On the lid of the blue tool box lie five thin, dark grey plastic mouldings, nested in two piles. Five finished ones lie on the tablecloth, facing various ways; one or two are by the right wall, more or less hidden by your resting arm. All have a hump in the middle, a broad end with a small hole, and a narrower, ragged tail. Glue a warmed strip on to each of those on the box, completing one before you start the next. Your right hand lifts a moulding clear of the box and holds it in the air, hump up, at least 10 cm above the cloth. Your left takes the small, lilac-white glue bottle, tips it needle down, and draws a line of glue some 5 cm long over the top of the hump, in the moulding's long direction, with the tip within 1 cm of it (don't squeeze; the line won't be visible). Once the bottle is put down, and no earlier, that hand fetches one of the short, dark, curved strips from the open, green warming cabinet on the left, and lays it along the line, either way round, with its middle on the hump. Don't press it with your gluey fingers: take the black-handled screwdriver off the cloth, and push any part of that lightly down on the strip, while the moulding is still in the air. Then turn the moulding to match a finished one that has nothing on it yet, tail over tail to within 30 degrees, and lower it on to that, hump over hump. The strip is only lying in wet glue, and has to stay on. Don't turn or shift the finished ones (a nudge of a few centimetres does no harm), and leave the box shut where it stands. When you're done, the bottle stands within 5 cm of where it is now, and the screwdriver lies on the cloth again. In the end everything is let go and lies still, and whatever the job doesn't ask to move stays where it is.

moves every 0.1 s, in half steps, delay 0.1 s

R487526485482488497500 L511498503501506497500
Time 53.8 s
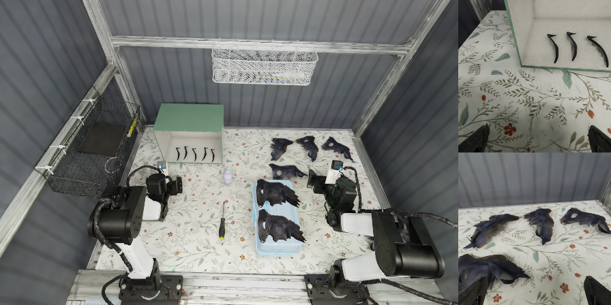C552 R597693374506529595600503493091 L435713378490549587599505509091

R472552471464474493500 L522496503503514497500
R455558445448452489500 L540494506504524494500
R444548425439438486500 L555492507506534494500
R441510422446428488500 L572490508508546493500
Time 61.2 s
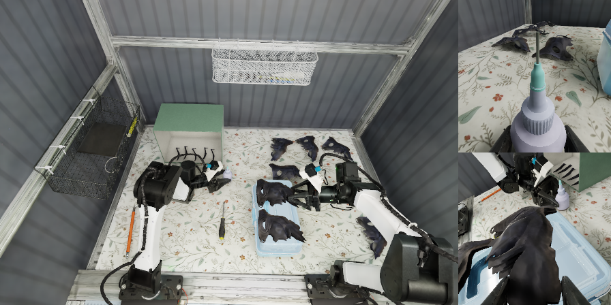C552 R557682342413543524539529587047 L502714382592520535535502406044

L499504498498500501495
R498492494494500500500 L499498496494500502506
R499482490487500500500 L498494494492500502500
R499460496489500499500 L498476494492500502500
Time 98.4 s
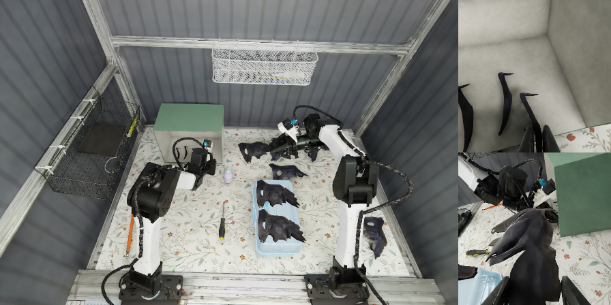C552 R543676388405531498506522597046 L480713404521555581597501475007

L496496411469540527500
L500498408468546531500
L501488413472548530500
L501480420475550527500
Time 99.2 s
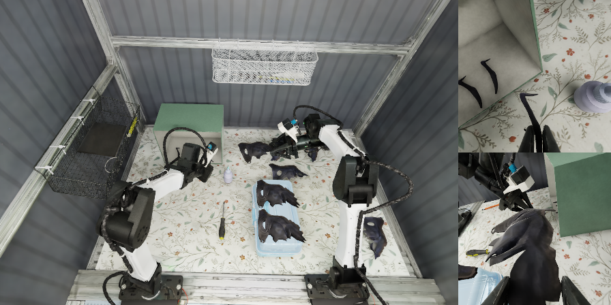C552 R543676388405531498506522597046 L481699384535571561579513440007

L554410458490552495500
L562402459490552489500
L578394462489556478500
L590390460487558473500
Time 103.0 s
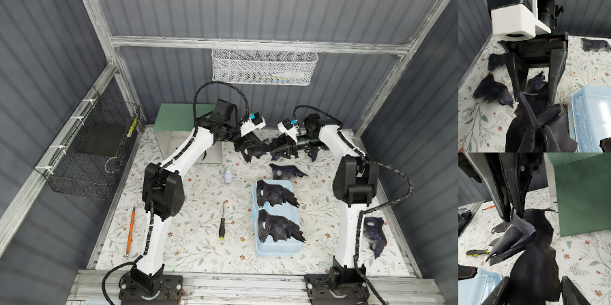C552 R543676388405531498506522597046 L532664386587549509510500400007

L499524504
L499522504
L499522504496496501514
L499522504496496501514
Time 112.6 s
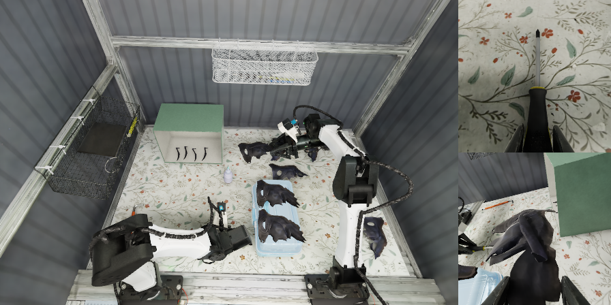C552 R543676388405531498506522597046 L495714323501578563600502496024

L501490504
L497498503
L497500503
hold
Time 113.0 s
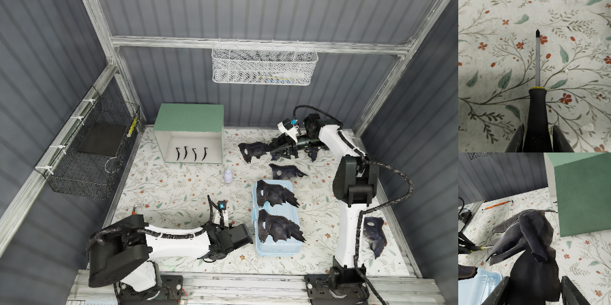C552 R543676388405531498506522597046 L496713324503577564600500496024

hold
L493494504502500506490
L487488504499498511490
L485468513494498514490
L486450521493496517490
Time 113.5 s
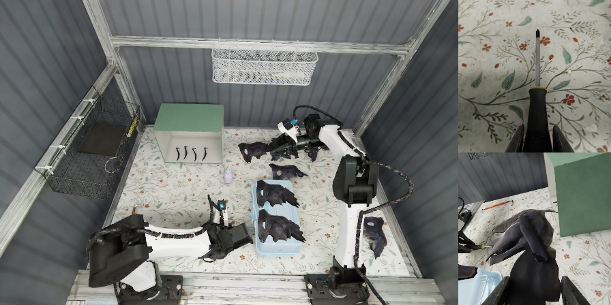C552 R543676388405531498506522597046 L495711324500577564600502497024

L492422534493494517490
L495408537491494518490
L503388547490494516490
L506384553488494516490
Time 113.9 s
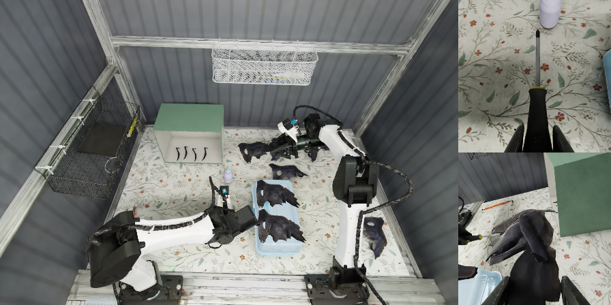C552 R543676388405531498506522597046 L497696332495577564600504503024

L515390554487496517490
L523402551484498516490
L534422541477510514490
L545436534472520511490
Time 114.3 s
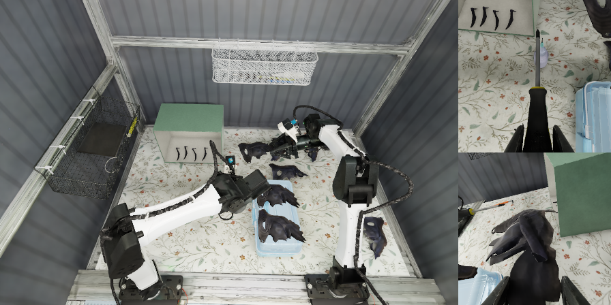C552 R543676388405531498506522597046 L503672345492576565600502509024

L550456526468530510490
L558472523467538509490
L555488520469540508490
L554496518472540505490
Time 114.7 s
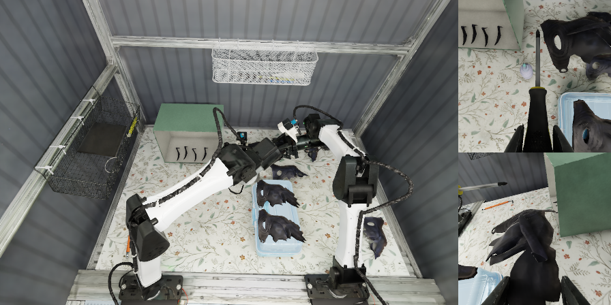C552 R543676388405531498506522597046 L512658354498580560600502500024

L554502525480534502490
L555506533485528499490
L553524535489520497490
L549540535489514499490
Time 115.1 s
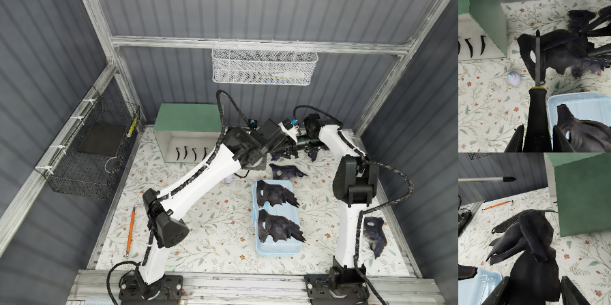C552 R543676388405531498506522597046 L519654360506583556599501489024

L540544525490512501490
L538540519492510501490
L528528508493508498490
L522520503493508498490
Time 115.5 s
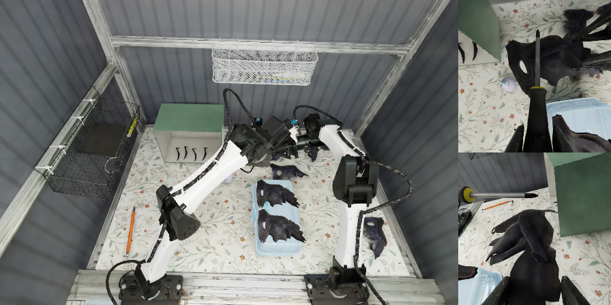C552 R543676388405531498506522597046 L523658365506584554599502487024

L519516500494508496490
L519516500494508496490
L519520500493508498490
L519518500493508498490
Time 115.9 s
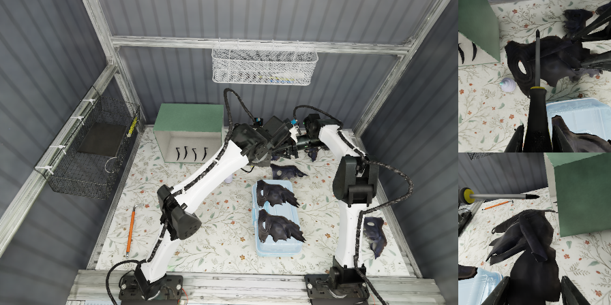C552 R543676388405531498506522597046 L523658365506584554599502486024

L518518503495506497490
L516514503
L509506503
L505502503
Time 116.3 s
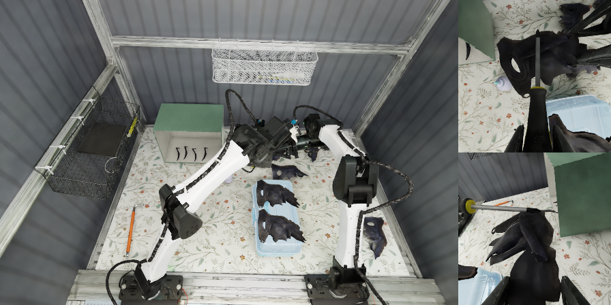C552 R543676388405531498506522597046 L525660365508585552599500484024

L503502503
hold
hold
hold
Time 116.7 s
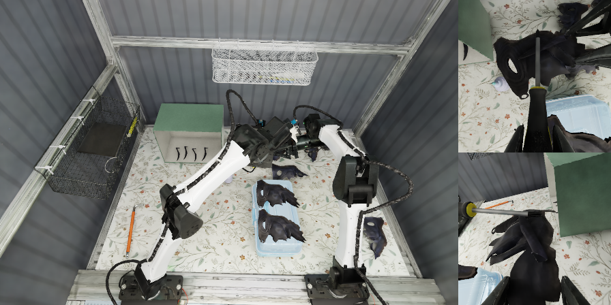C552 R543676388405531498506522597046 L525660365509585551599500483024

L500496500
L500496500
L503498503503500497490
L507502508504500494490
L506508504
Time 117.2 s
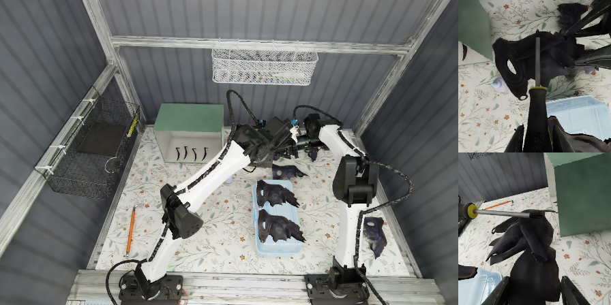C552 R543676388405531498506522597046 L526661365509585552599500483024

L497504499
L494496494501500497490
L489494487
L488498483
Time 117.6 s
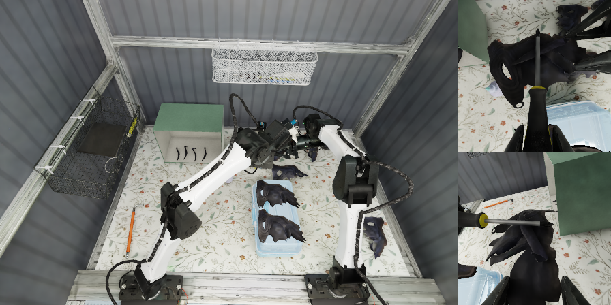C552 R544677388405532498506522597046 L527664367509584553599499484024

L484502482497500503490
L483500480
L483498480495500504490
L485498480495500504490
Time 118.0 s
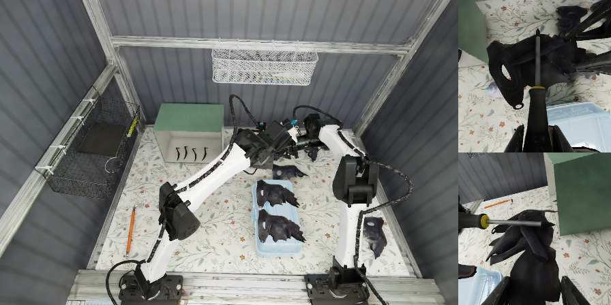C552 R544677388405532498506522597046 L527665367510584554599499484024

L483498480495500504490
L483498480495500504490
L483498480495500504490
L486498482495500504490
L488498483
L491502486
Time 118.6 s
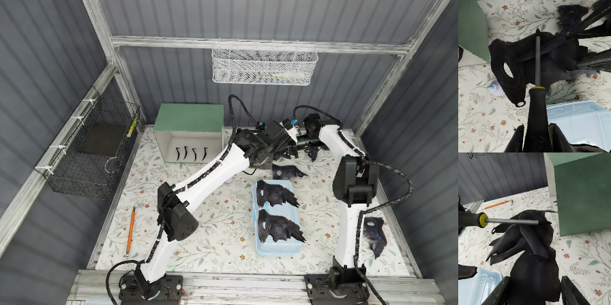C552 R544676388405532498506522597046 L526664366510584553599499484024

L493502492
L496504495
L499504496
L499504498
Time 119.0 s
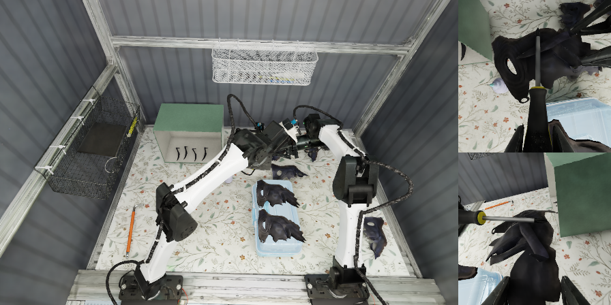C552 R543676388405531498506522597046 L525664365509585553599500484024

L499504498
L499504498
L499504498
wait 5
L491498492496502506506
L482492485491502511500
L494476494497502503500
L518462515506500494500
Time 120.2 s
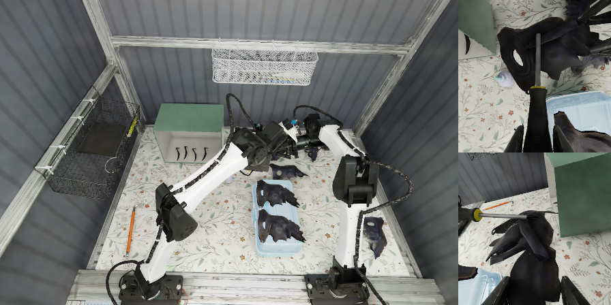C552 R543676388405531498505522597046 L522663363506587549599503484025

R501504502 L525476526510500493500
R501504502 L526488527510500493500
R503504501 L518500522508500498500
R503504501 L520498523509500495500
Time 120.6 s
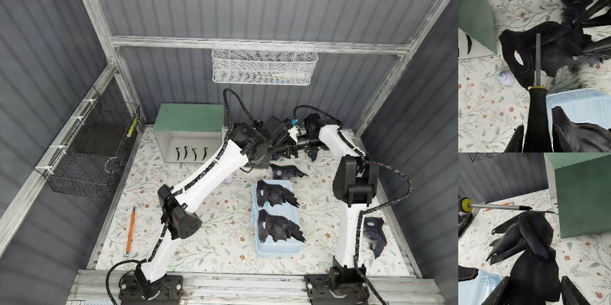C552 R543676388405530498505522597046 L522660362507587548599501483025

R503504501 L521496525511500494500
R500504500 L521494527513498494500
R500504500 L521494527513498494500
R500504500 L518494524511498494500
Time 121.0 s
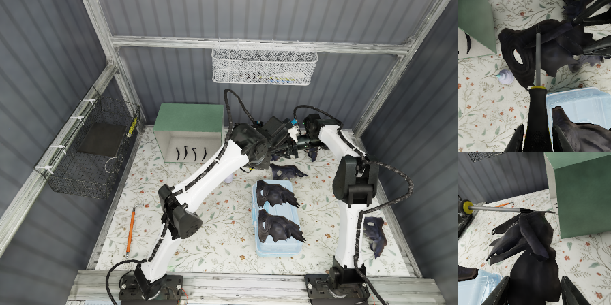C552 R543676388405530498505522597046 L523660363507587548599501483025

R503504501 L511490520509498495500
R503504501 L504486511508498498500
R501504502 L500488506
L498494501
